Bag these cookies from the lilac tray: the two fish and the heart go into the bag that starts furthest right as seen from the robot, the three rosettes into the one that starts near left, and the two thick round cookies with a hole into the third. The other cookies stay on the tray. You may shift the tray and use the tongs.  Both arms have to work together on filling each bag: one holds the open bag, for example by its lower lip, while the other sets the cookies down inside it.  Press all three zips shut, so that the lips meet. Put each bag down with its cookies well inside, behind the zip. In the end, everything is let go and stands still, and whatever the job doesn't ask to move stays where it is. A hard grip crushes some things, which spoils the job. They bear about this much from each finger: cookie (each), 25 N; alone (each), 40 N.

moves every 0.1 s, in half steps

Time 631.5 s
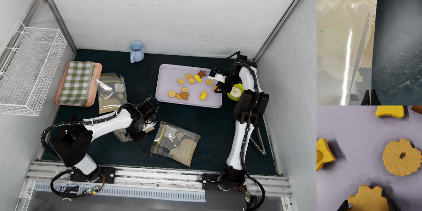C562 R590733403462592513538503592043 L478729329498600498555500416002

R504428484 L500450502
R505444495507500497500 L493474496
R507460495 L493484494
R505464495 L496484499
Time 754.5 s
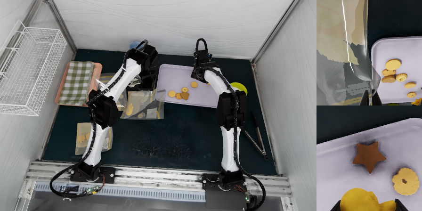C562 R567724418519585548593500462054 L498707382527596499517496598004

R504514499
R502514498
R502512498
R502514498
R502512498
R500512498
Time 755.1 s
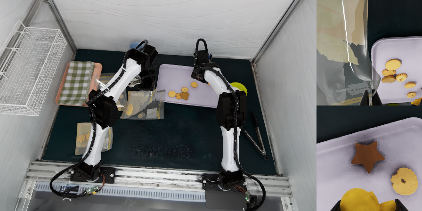C562 R567724418520586548593499462054 L498707382527596499517496598004

R500510500
R500508502
R500506502
R500506502
R500506502
R500506502
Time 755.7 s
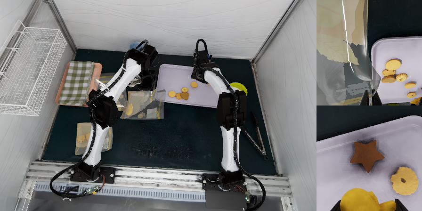C562 R567725418520586547593499462054 L498707382527596499517496598004

R500504502
hold
R499496504
R499496504
R486480491502484502500
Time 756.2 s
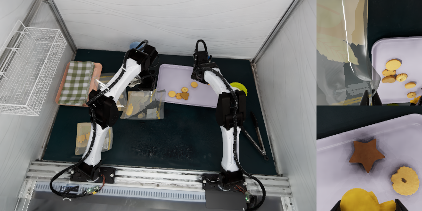C562 R567726418520586547593499463054 L498708382527596499517496598004

R473464475502468502500
R459448462501456504500
R449416462506448508500
R439390472514444511500
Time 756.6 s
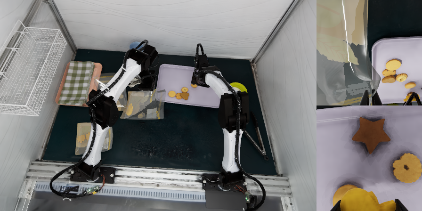C562 R565726411513588545598496479054 L498708382527596499517496598004

R433390470514440511500
R430406464512440511500
R428424455508438510500
R428434449504438509500
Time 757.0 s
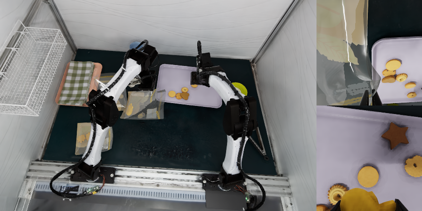C562 R558716406499587549600499505054 L498708382527596499517496598004

R428434447506438510500
R427430442506438510500
R428432437504438511500
R428430437504438511500
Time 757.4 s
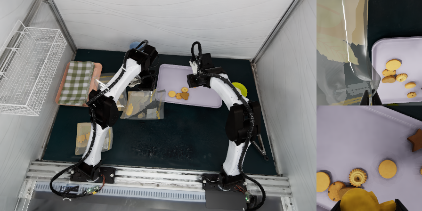C562 R550710400484586548595500532054 L498708382527596499517496598004

R430436431502438511500
R431440425500438510500
R429440422500438510500
R430440420498436510500
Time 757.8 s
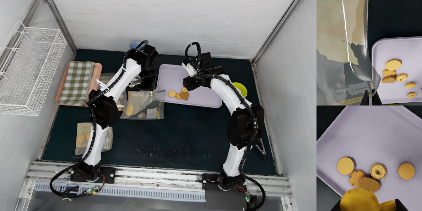C562 R543705393471586541583501556054 L498708382527596499517496598004

R432436421500436510500
R431430423502438511500
R431420425503438513500
R431414425503438515500
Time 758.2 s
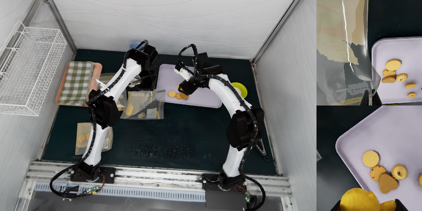C562 R535701385461587530564502577054 L498708382527596499517496598004

R431412423503438515500
R434422413501438515500
R434432403499438512500
R437446391497440512500
